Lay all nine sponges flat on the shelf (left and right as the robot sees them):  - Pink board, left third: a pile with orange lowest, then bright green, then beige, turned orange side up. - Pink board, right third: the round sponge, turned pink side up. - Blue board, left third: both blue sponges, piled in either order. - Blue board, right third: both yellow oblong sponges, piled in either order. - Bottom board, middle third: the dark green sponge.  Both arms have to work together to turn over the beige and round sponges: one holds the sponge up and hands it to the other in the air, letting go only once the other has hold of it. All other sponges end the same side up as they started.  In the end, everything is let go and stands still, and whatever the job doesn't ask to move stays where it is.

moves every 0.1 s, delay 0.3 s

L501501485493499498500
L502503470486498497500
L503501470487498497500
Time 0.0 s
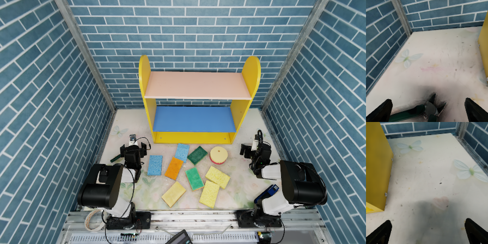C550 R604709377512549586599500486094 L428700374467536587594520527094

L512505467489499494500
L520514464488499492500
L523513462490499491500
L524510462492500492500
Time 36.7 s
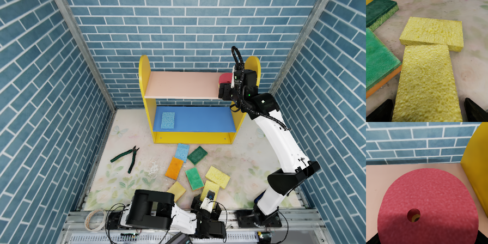C550 R556616399501542591600500499082 L536720305533557575591500459093

R504503503 L500500500500500500460
R504503502 L500500500500500500460
R504504502499500500514 L500499500500500500465
R503503501499500500513 L500499500500500500477
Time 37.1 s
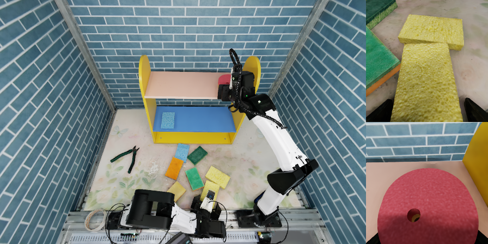C550 R556619401502542591600499499082 L536721305534558574591500459084

R501501500499500501511 L500499500501500500477
L500499501501500500477
R501497490497500500500 L495490500501500502490
R502492481496500499500 L491481500501500505490
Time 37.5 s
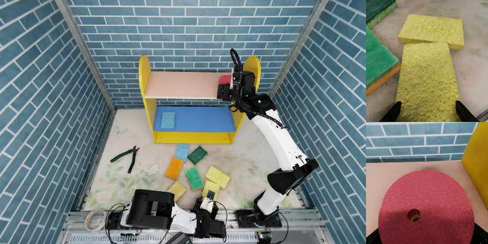C550 R557619402502542591600499498093 L536721305534558574591500459064

R494479470498496499500 L492460495501500503490
R487466462501493500500 L497440489500500499490
R481471458501489500500 L507434499500500496490
R481478456500487500500 L512440510501500496490
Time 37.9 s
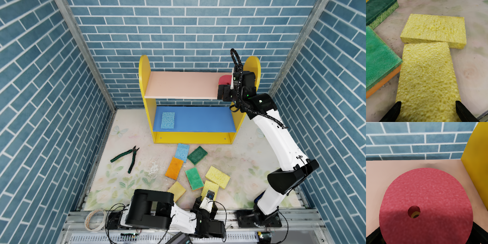C550 R557619400502544590600499499093 L534720305531559575591504459064

R485485457499487499500 L510453521
R493494460498487499500 L509465530501499502490
R499503463497487498500 L512468534501498501490
R503508465496488498500 L516466535501498498490
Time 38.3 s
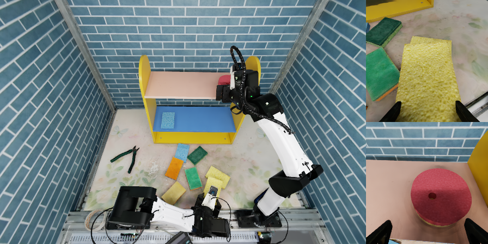C550 R551611391492542590600500509093 L536703305534557575591500459064

R502503473498490499500 L515471524501499497490
R505500475499492500500 L515474524501499497490
R509502475499492500500 L517476527501499498490
R511503473499492500500 L520474534501498498490
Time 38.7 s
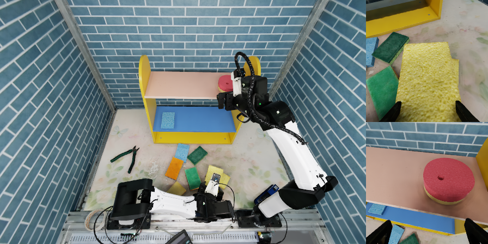C550 R550612381482544588598499521093 L539697317529557577593502463064

R508499478500493500500 L516480527
R506496478500493500500 L515482526500499499490
R505499477500493500500 L515483527500500499490
R506505476498493499500 L519480531501499498490
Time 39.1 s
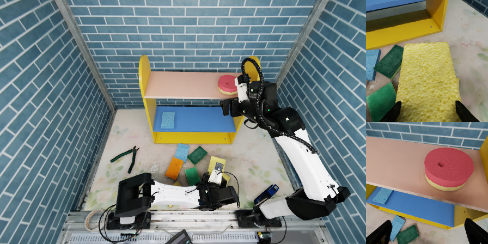C550 R553614374476546585596500527093 L542691328527556579594501467064

R506504478498494499500 L515481527
R504501482499495500500 L514483523
R502502484499495499500 L513485518501501498490
R502505486498496499500 L514485517
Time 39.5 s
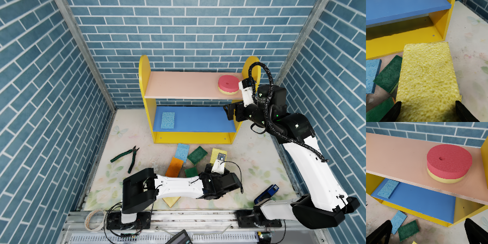C550 R555614369471546584595500533093 L546687337524555580595501470064

R502503487498496499500 L512485516501500497490
R503503489498497499500 L510486512
R503502488498497499500 L510487509501500497490
R503503488 L510488508
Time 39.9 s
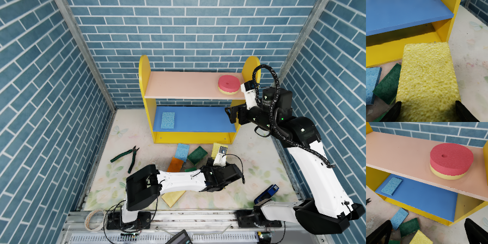C550 R556614366468545583593500536093 L547685344523555580596502471063

R503503487 L510487509
R503504487498498499500 L509487509
R503503488 L508487510501500497490
R503503488498498499500 L508488508501500497490
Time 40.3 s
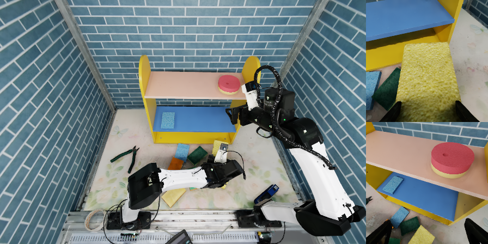C550 R556614365466546582593500538093 L549684347523555581596502471063

R503503490 L508489505
R503503491 L508490503500501497490
R502504492 L508489501500501497490
R502504493 L507489501500501497490
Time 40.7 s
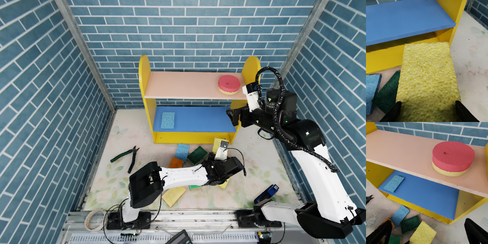C550 R556614363465546582592500539093 L549683349522554581596502472063

R502503493 L507489502501500497490
R502502493 L506490502501500497490
R502502494 L505491501501500497490
R502501496 L503495501
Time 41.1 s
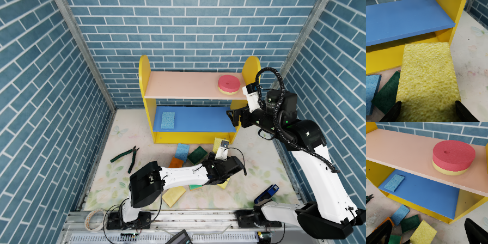C550 R556614363465546582592500540093 L550683349523555581596502472063

R501501498 L502497500
L502497500
L501498500
hold
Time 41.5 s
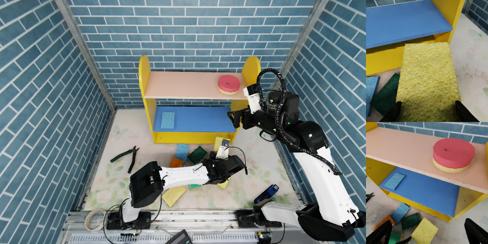C550 R557614361465547581592500540093 L551681350524554581596501472063

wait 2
R499501491500498500500 L504495514500502500490
R499502482499497500500 L507491528501503501490
R500501481499497500500 L507491528501503501490
R500497481 L506492532
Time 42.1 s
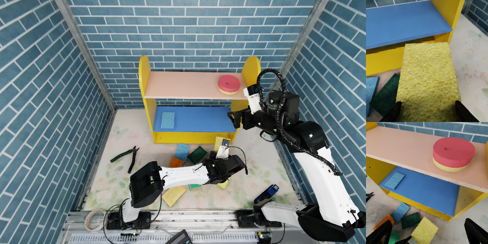C550 R557615361465547581592500540093 L551681350524554581596500471063

R498497483500497500500 L507494532501502501490
R497500484499496500500 L509493537
R497500484499497500500 L509494541501501500490
R497500483500497500500 L506495544
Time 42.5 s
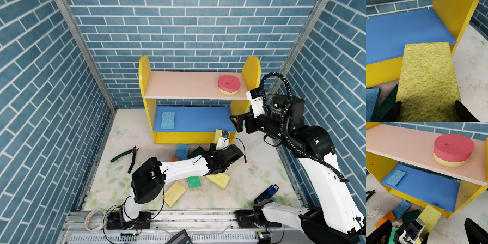C550 R558615356464547580591500541093 L552678360524553581596501471063

R497499484500497500500 L505497540500501501490
R498499485500497500500 L505499538
R498498487 L504500537499501503490
R498498489 L503501529498501504490
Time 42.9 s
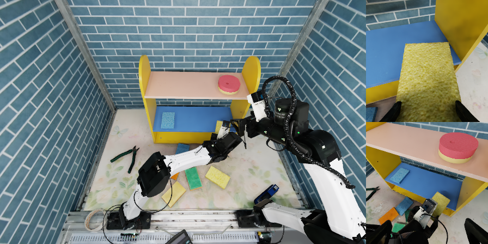C550 R558614351461548579590500544093 L554675375524551583596499473063

R498499490500498500500 L503504530499501503490
R500498492 L504505532499501502490
R499497491501498500500 L505514531
R499498491 L504522529499501502490
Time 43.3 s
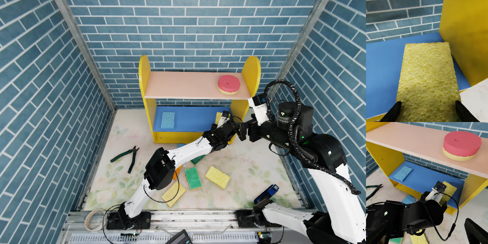C550 R558614348459548578589500546093 L556673388523550584597499474063

R498498491 L502527519498501503490
R498498492500498500500 L505526514499502502490
R498499494 L506518508499502501490
R499499497 L506511507
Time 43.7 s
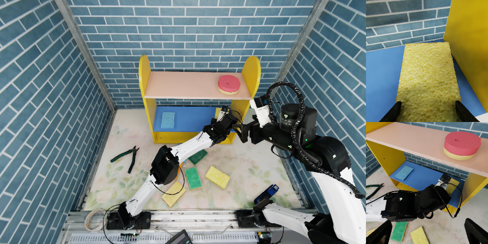C550 R558613345458547578588500547093 L556676398522549584597499475063

R499498498 L505502506
R499498498 L503498505
R499498498 L503497504
R499498498 L503497503
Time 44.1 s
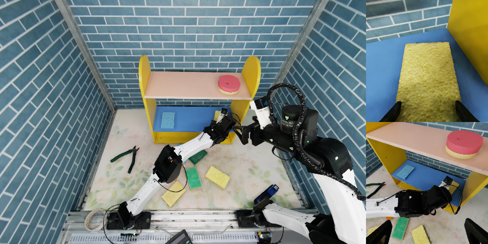C550 R558614344457548577588500548093 L557684401521552583597502474063

R499498498 L503497503502500498531
R499498499 L503497503501500499531
R500498500 L502498502501500499524
R501498500 L502500501
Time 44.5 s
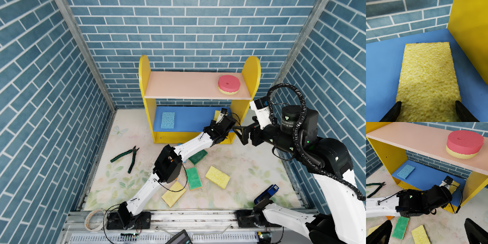C550 R558614344457548577587500549093 L557684401521552583597502474066

R501498501 L497494492
R501498501 L494486484499501501500
R501498500 L485483473498501501500
R501498500 L476472466498502500500
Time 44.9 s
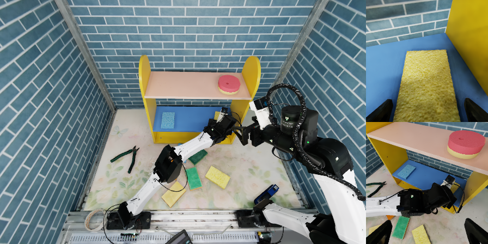C550 R557614344457548577587500549093 L558682402522550583597500474093

R501498500 L472470461498503500500
R500498500 L473470461500503497494
L474471463501503495494
L472474463501503494500
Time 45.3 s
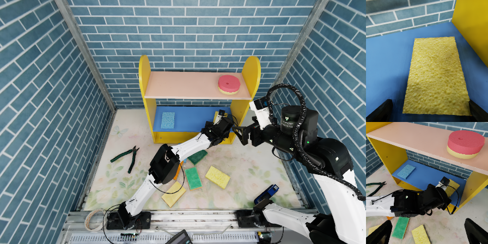C550 R557614344457548577587500549093 L551684396520555581596504474093

L482475474502502494500
L481479475502502494500
L479484473502502495500
L470492466500502496500
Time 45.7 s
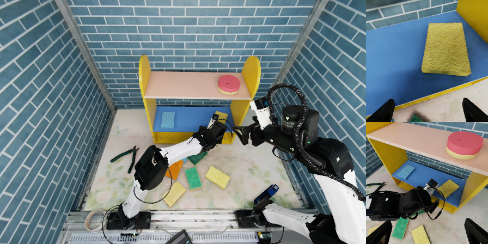C550 R558613344457547577587500549093 L541681385521557579596505471088

L479488473501502496500
L481489475501502495500
L480495474501502495500
L472505468500502496500
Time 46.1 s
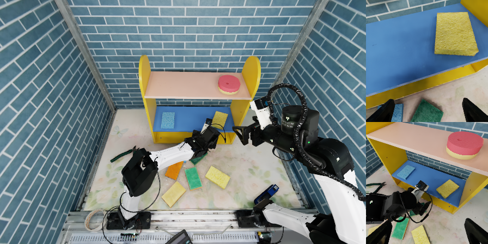C550 R558613344457547577587500549093 L533682378522558578595504470088

L480501475500502496500
L483500477501502496500
L482501477501502495500
L474510471500502497500
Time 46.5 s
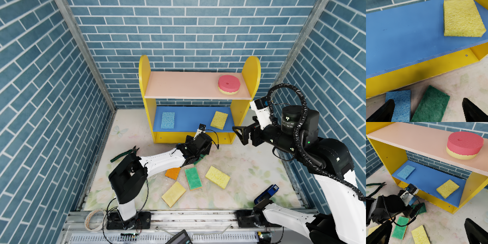C550 R558613343457547577587500549093 L524685371523559577595504469088

L479507475
L480505476500502497500
L479505475500502497500
L473509470499502498500
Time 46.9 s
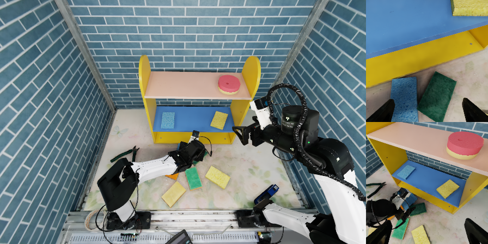C550 R557613343457547577587500549093 L517690364524560576595503468088

L479507475499502498500
L479507475499502497500
L477508474499502497500
L470512469499502498500
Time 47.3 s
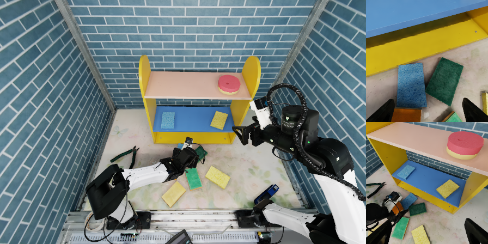C550 R557613344457547577587500549093 L508694357525561575594503467088

L478507476
L480507477499502498500
L482508479499502498500
L480511477
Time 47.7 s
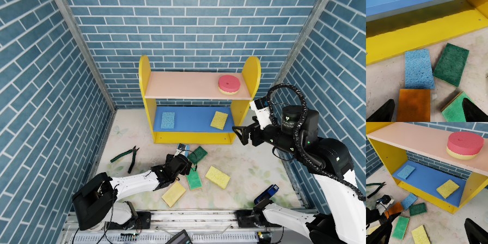C550 R557613344457547577587500549093 L500698349526562574594502465088

L482510479
L486508483
L490506487499501499500
L492509490
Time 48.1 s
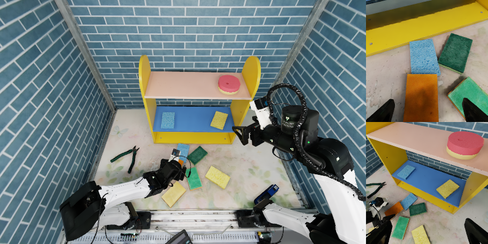C550 R557613344457547577587500549093 L494700344527562574593501464088

L493511492
L493513493
L494511494
L495510495
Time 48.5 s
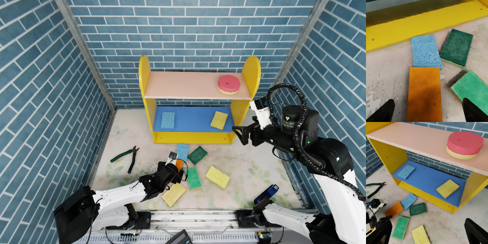C550 R557613344457547577587500549093 L491702341528562574593501463088

L495510495
L495509496
L496507496
L496506497
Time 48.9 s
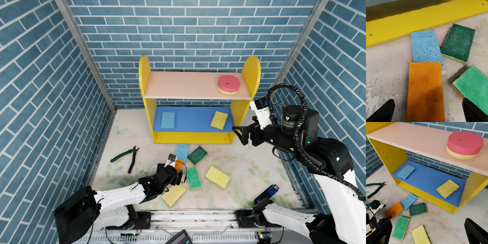C550 R557613344457547577587500549093 L490704340529562573593501463088

L496506497
L496507496
L495507496
L496506496
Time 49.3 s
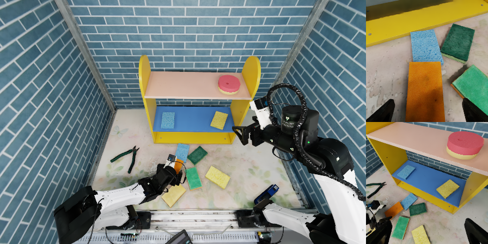C550 R557613344457547577587500549093 L490705340530561573593500463088

L498503498
hold
hold
hold
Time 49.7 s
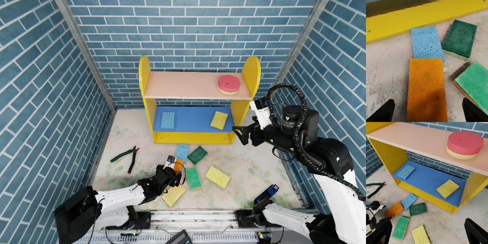C550 R557613344457547577587500549093 L489707339529562573593500463088

L508503511503500496500
L515507521506500492500
L513520522504500495500
L510524518502500497500
L508519512501500498500
L505516508501500499500
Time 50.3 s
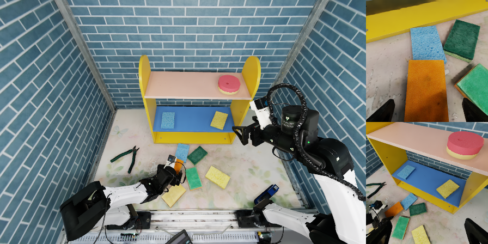C550 R557613344457547577587500549093 L490711342529562573593500464088

L504508505
L503502504
L503498503
L502498503
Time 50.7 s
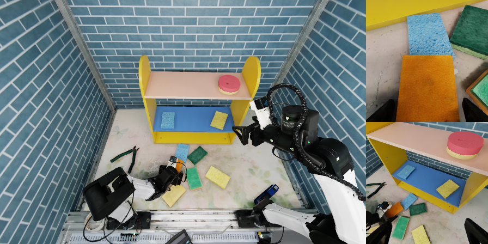C550 R557613344457547577587500549093 L491719344528563572593500464088

hold
hold
hold
hold
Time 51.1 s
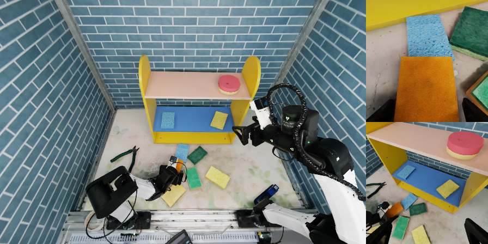C550 R557613344457547577587500549093 L491719345529562573593499464088

L500501500500500501460
L500500500500500500460
L501500501500500500471
L501500501500500500486
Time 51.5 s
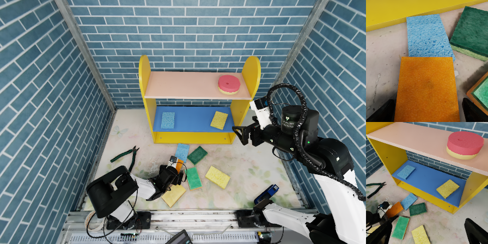C550 R557613344457547577587500549093 L491719345528562573593500464079

L501500500500500500486
L501499501500500500486
L495495495497500504490
L490492490494500507490
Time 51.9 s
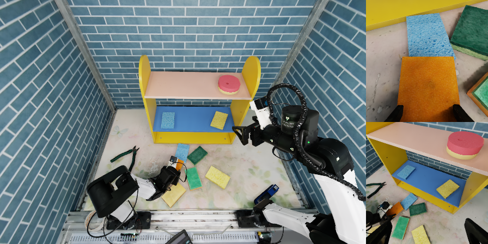C550 R557613344457547577587500549093 L491720345528562573593500464055

L487473486494500507490
L487457484496499506490
L489445491499498504490
L490442499502497503490
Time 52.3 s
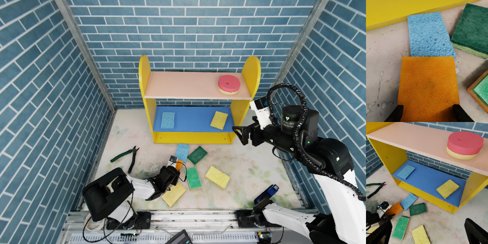C550 R557613344457547577587500549093 L490717344527564572593501464055

L487443507503494504490
L484442512504492505490
L483438515505491504490
L483436517506490504490
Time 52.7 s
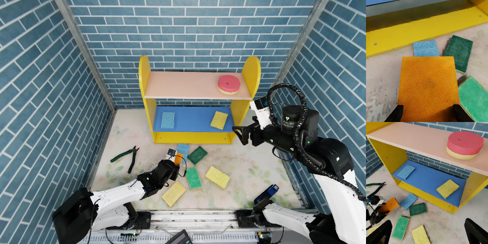C550 R557613344457547577587500549093 L491696345530559575593499464055

L483435516506490503490
L483436515506490503490
L482436515506491503490
L483438515506491504490
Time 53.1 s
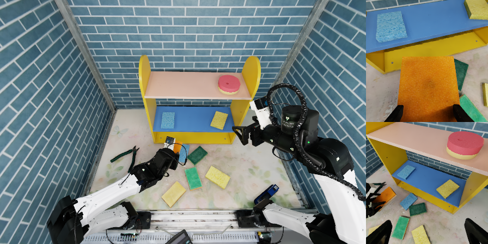C550 R557613344457547577587500549093 L490674351525553581595499470055

L484440515506492503490
L485440515507492503490
L486449513506493502490
L487456512505493502490
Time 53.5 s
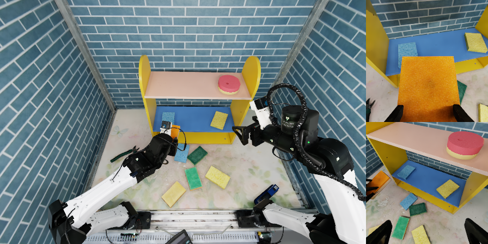C550 R557613344457547577587500549093 L488651357520545587597499477055

L489468509503494502490
L490474508503495502490
L491485503501496502490
L492492500501497502490
